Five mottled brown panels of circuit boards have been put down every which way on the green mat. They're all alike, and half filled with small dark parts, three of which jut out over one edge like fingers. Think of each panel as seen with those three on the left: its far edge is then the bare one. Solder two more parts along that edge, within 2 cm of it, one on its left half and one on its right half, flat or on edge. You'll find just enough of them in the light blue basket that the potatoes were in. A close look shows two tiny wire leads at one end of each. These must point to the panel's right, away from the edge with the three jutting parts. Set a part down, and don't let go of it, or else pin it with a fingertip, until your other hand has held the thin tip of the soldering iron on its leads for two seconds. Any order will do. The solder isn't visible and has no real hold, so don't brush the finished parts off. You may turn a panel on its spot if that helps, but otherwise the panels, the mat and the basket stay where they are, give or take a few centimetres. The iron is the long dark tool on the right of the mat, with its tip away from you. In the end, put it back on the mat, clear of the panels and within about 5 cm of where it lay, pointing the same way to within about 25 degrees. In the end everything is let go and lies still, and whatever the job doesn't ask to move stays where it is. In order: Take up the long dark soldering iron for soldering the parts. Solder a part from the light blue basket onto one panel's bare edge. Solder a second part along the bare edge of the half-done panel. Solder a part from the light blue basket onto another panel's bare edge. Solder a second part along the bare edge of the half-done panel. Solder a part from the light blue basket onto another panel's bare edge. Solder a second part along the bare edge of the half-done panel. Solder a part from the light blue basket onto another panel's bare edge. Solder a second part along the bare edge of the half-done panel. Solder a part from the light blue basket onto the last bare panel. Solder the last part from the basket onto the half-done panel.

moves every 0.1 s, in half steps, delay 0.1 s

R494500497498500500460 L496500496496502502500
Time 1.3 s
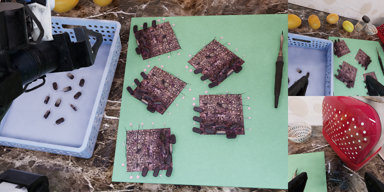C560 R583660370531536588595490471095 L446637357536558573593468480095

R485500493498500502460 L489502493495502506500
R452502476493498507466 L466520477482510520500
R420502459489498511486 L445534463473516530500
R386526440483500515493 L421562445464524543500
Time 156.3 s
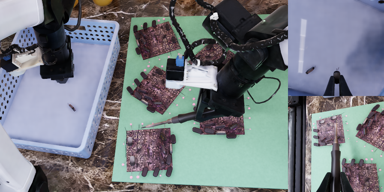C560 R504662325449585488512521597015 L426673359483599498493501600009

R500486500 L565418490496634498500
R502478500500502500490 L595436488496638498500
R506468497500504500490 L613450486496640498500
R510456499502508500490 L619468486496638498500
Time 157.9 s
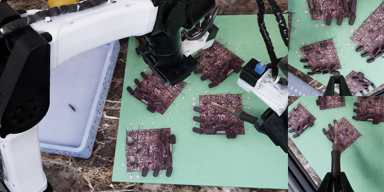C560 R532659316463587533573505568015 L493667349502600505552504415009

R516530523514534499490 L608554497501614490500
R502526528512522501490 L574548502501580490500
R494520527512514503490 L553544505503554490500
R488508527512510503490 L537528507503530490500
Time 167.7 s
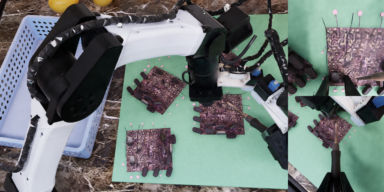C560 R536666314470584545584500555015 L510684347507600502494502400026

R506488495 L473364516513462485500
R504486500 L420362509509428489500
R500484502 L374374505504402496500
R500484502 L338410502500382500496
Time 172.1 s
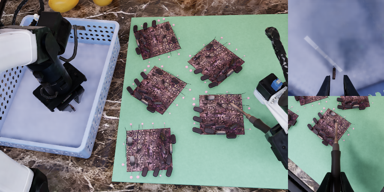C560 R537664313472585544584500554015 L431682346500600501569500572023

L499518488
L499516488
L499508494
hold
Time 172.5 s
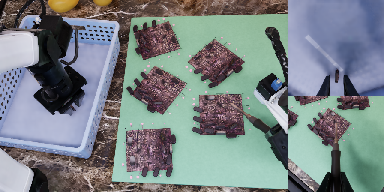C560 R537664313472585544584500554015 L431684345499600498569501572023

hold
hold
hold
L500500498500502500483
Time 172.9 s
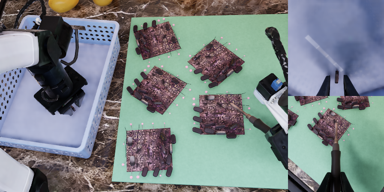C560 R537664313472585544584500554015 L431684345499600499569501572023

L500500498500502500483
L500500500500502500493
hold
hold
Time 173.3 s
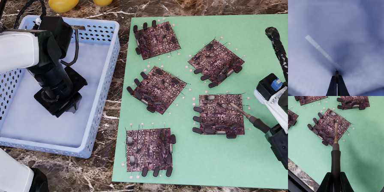C560 R537664313472585544584500554015 L431684345499600498569501572004

hold
L500492500
L500484500
L508446499500506500500
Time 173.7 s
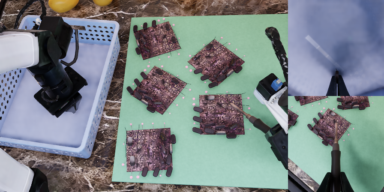C560 R537664313472585544584500554015 L431684345499600498570502572004

L514408501500512500500
L549362508504540500500
L579338503502568500500
L609352489496592502500
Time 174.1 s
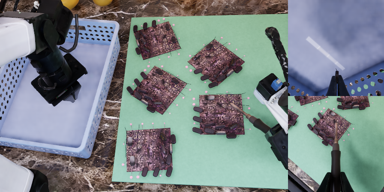C560 R537664313472585544584500554015 L435671347500600501577499563004

L621374478493604507500
L624422471489610509500
L624460473489614511500
R506498503502496498490 L621486480491614511500
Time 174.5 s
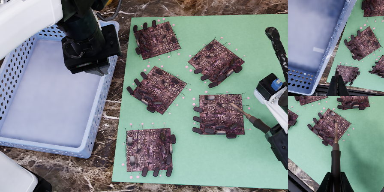C560 R537664313472585544584500554015 L458652348501600503599499513004

R511498507502494496490 L626492489495616506500
R527496514503484490490 L630488499500616502500
R538496519505474486490 L635488502502618500500
R550496522506460479490 L637494500502620500500
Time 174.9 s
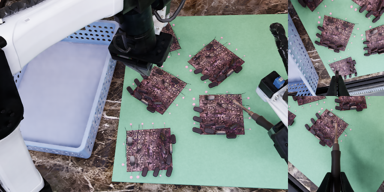C560 R539664316473585546583497555015 L481652347498600501589502454004

R554498519508448473490 L637502500500622502500
R550500520510442471490 L634536498500622502500
R540500519510438473490 L630564499500622504500
R519502514508446481490 L608596497500610504500
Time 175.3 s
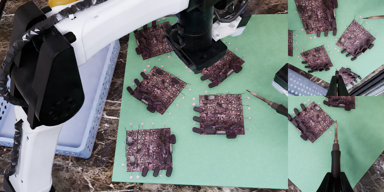C560 R550664321478585547574484565015 L506655348500600502546502411004

R505504512507454487490 L596608500500600502500
R489502509506464495490 L563598505502570498500
R485502509506474499490 L547582512505546494500
R487504507502484502490 L529548514507524489500
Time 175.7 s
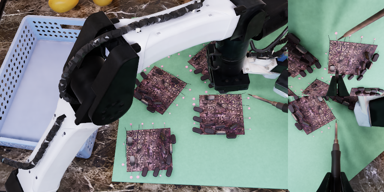C560 R553666323477586545559476577015 L519674346496600500502500400004

R488504505500490502490 L521530510505512492500
R490504501498494504490 L515516511503506494500
R492502499498494504490 L513506509504504496500
R494502499498496504490 L508506505
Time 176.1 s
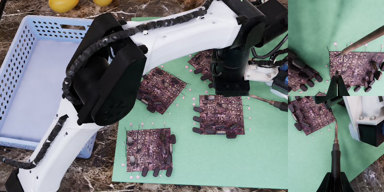C560 R553666324476586545557474578015 L521678347499600502495502400004

R494502497498496504490 L508504503
R494502497498496504490 L506504501
R494502497 L504506502
R496500496 L504504504
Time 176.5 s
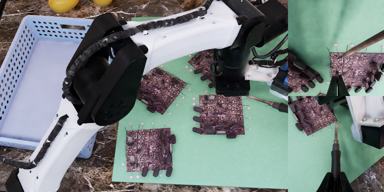C560 R552667324475586545556475579015 L521679347499600502494502400004

L504502504
hold
L504498502
L504494504
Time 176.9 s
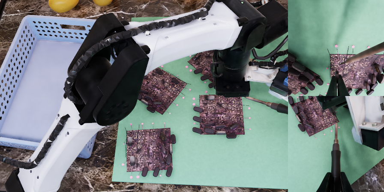C560 R552667324473586544555476580015 L521680347499600502494502400004

L504494504
L502496502
hold
hold
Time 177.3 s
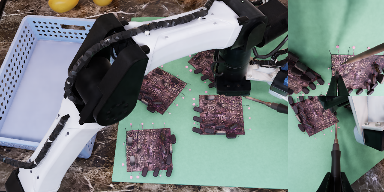C560 R552667324473586544555476580015 L522679348500600503494503400004

hold
L498502498
L498504500
R500502500 L498512500
R500504500 L498520498
R498506500 L496524496
R496508502 L494526497
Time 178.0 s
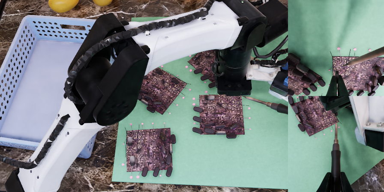C560 R552667324473586544555476580015 L523680348501600503494504400004

R496508504502500502490 L494524497
R497506506 L494522497
R497502506 L494522495
R495498506 L492520495
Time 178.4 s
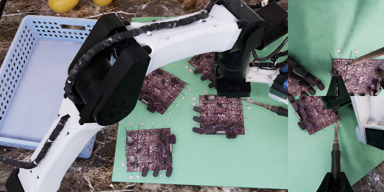C560 R552669323474586543555477580015 L523682348501600504494504400004

R495496508 L494516495
R495496508 L492514495
R497496506 L494512495
R497498506 L492512495
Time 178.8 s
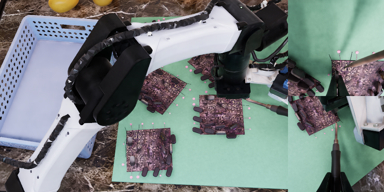C560 R552668324473586544555476580015 L523682348501600504494504400004

R498498504 L492512495
L494510497
L496506498
hold
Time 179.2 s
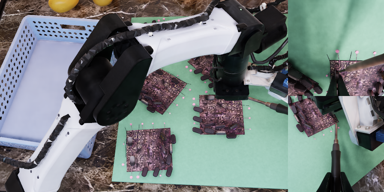C560 R552668324473585545556475579015 L522683347500600503494503400004

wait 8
R498502500 L498504498
R496504500 L498506498
R494510503 L498504498
R490514503 L498504498
R492516501 L498504498
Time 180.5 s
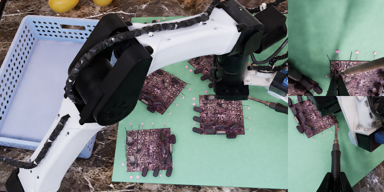C560 R551668325472585545556476579015 L522684347500600503494503400004

R494512503 L498504498
R500506502 L498504498
R500502504 L498504498
L498504498
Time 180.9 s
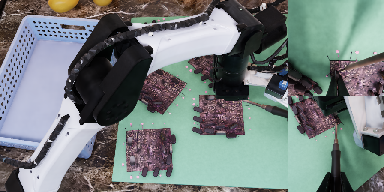C560 R550670324472585544556477580015 L522684347500600503494503400004

L498504498
L498504498
R504502500 L498504498
L498504498
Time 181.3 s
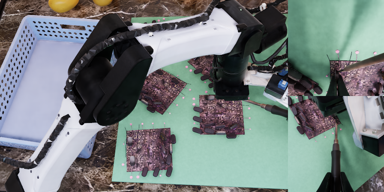C560 R550670325472585545556477580015 L522684347500600503494503400004

L498504498
L498504498
L498504498
L498504498
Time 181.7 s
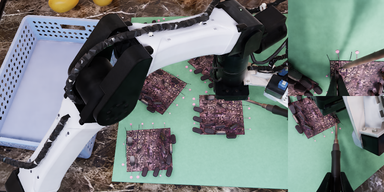C560 R550670325473585545556476579015 L522684347500600503494503400004

L498504498
L498504498
L498502498
L498500498
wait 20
R504496496 L502492500500500498508
R507490491 L504482502500500498508
R522476480 L506474503502500496512
R533464469 L517462509505500492507
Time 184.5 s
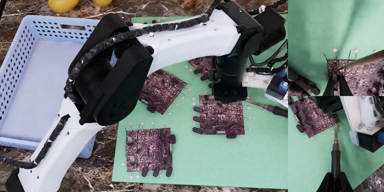C560 R551670324473585545556476579015 L520684347498600502494502400012

R532452471 L523448512507500487507
R520444478 L525432514511500483500
R507444491496494500490 L528416518512500479500
R502450500494496501490 L530400520514500475500
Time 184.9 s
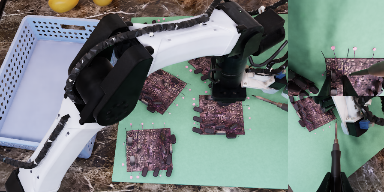C560 R556663321474584548557474578015 L520684346497600501494501400020

R502466522497512508490 L506376518514490473500
R504480542499528516490 L481362514514480471500
R501494562506556528490 L428342508511462467500
R497496585517576537490 L395330511511448463500
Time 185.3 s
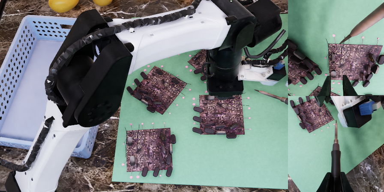C560 R557659322474585546562478575015 L516674346502600504498504400020

R492502599528592542490 L371346513511438461519
R491504609534602541490 L367370516512434459519
R489496623542610541490 L364416510515434461510
R492486637552616540490 L364446508515436461500
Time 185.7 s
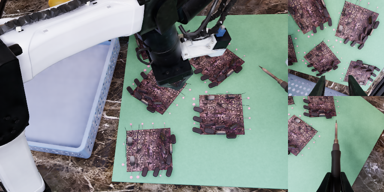C560 R554665332482579558588486546015 L489656345511599508529505404039

R494478641561614535490 L366458512519436462500
R498472637567612530490 L369456517525438462500
R503468608560588525490 L386454524529442463500
R508464588556568521490 L398456523529448467500
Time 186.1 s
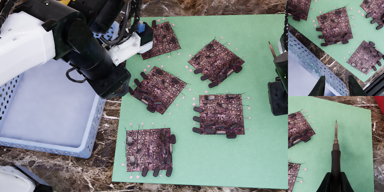C560 R550673346507571570599489502015 L460655342517597517561503421039

R508464566548546518490 L440460525526464474500
R502480550537530515490 L472464525522478480500
R501498534527520512490 L502464526521492484500
R502512524521514508490 L510464527519496486500
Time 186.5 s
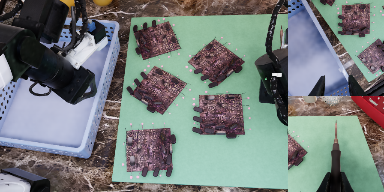C560 R550674354518561577598495481015 L447654342520595526576502435039

R505522516516510505490 L512462527519498486500
R503522516516510505490 L512462527519498488500
R502518518516508505490 L510462525517498488500
R502512518516508505490 L510462525517498490500
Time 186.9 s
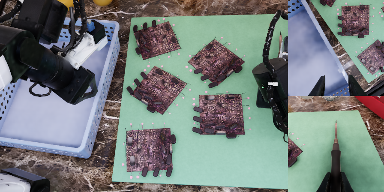C560 R550681354519560578598496479015 L447654342521594526576501435039

R502506518516508505490 L510466523515498491500
R502502518514508505490 L508472519513498493500
R503498516514508503490 L505478516510498495500
R505498512510508501490 L503484510506498497500
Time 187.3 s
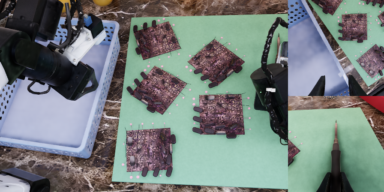C560 R550684355518558579598498479015 L448651344524592532577502436039

R507498507508508501490 L503492506
R506498505506508501490
R506498505506506499490
R508498505506506499490 L500504498
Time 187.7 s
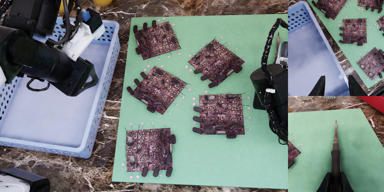C560 R550685355518557580598499478015 L449649345525591534577502437039

R506498505506506499490
R508498503504506500490
R506498501504506500490
R506498501
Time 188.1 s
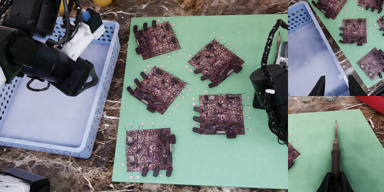C560 R550685356519556581597500477015 L449649345525591534577502437039

R504498502
hold
hold
hold
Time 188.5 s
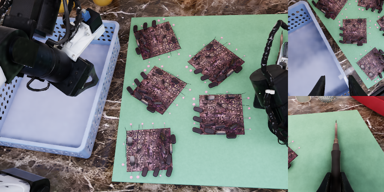C560 R551685356521555581597500475015 L449649345525591534577502437039

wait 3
R498500500500498500514
R498500500500498500512
R498500500500498500510
hold
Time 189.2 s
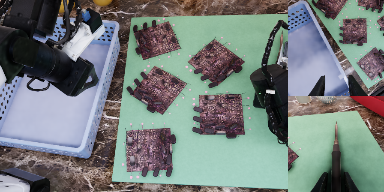C560 R551684356521554581597500475026 L449649345525591534577502437039

hold
hold
R500502498498500498516
R500502498498500498516
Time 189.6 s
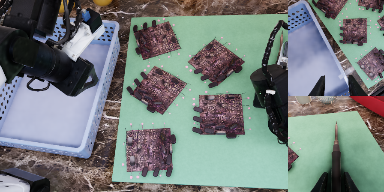C560 R551684356521554581597500475030 L448649345525591534578502437039

R500502498498500498508
hold
hold
hold
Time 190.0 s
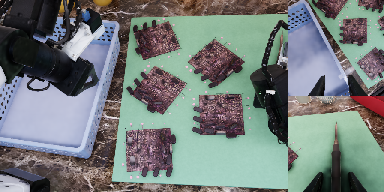C560 R551684356521554581597500475041 L448649345525591534578502437039

R498490496
R495480494
R495448486
R494422480
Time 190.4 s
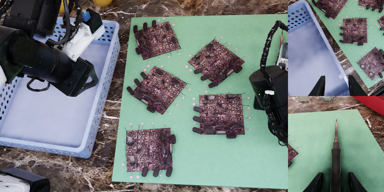C560 R550684355521556580597498476041 L448649345525591534578502437039

R496410476
R498418474
R506452475494504497500
R510478477492504495500
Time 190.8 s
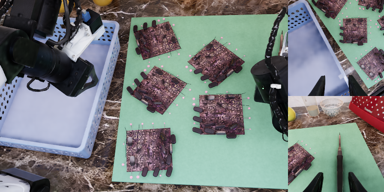C560 R548669352518552583597503478041 L448649345525591534578502437039

R513496485492504495500
R507498493496504498500
R502490500
R498486504504504504500
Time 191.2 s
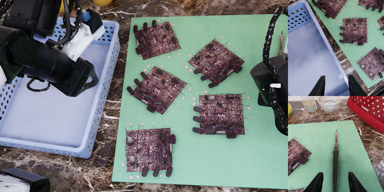C560 R549669349520556580597498477041 L448649345525591534578502437039

R499484506504504504500
R497482508506504503500
R497484508504502504500
R498490504
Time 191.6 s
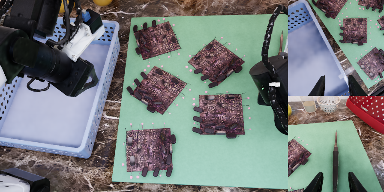C560 R549668350521556580597498476041 L448649345525591534578502437039

R500496502
hold
hold
hold
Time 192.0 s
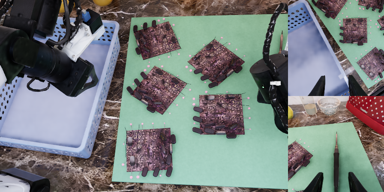C560 R549667350520555581597500476041 L448649345525591534578502437039

hold
hold
hold
hold
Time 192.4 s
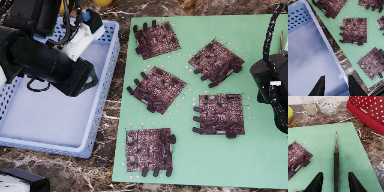C560 R549667350520555581597500476041 L448649345525591534578502437039

hold
hold
hold
hold
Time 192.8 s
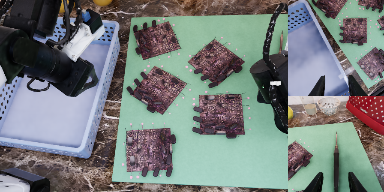C560 R549667350520555581597500476041 L448649345525591534578502437039

hold
hold
hold
hold
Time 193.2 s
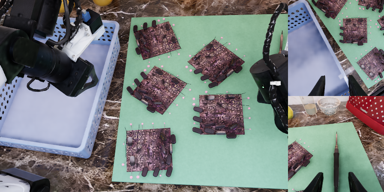C560 R549667350520555581597500476041 L448649345525591534578502437039

done
